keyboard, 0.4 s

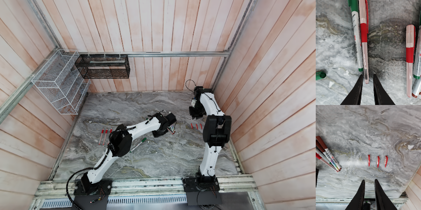R 255 776 512, 0 100 -1, 100 0 1, 22. L 3 873 445, -11 97 23, 90 0 43, 23. Camera 889, 0 78 63, 100 0 0

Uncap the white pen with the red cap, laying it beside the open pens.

-
